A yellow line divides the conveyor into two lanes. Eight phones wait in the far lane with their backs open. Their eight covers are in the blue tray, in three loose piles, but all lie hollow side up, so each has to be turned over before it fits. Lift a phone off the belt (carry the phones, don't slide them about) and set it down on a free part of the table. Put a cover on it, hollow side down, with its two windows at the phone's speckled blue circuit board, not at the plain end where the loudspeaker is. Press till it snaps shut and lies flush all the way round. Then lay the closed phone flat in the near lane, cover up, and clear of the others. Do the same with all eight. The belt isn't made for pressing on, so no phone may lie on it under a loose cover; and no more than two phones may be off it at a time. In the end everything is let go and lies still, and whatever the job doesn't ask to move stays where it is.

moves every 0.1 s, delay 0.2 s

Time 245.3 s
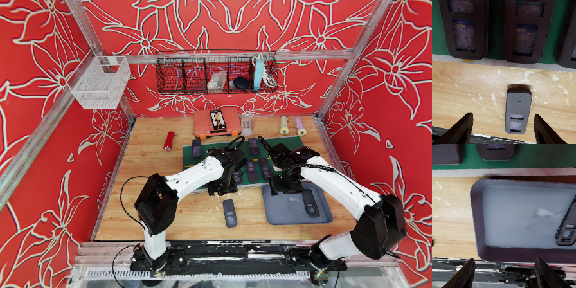C552 R559687328499600498599501511068 L496695335497600504598502517067

R484504496 L483496544506507500500
R472508494 L485496547507507500500
R465511493500501501500 L485496548507506500500
R461512493 L484496547507506500500
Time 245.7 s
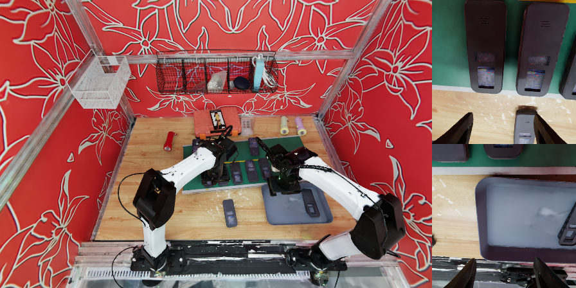C552 R556688327500600498599501513066 L490694346497600507599502516067

R460512494500503501500 L484495547507506500500
R459512495500503501500 L483495547507506500500
R459512495500503501500 L484495547508506500500
R459512494501503501500 L484495547508506500500
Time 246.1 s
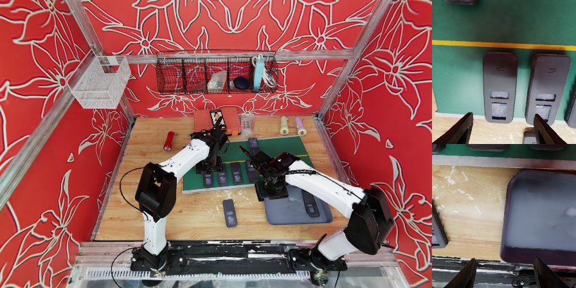C552 R542691324500600498599500516066 L483695360497599511599502514067

R459511494501504501500 L483495547507506500500
R460512494500504500500 L483495548508505500500
R461512494500504500500 L483495548508505500500
R466513494500503500500 L484497544508505500500
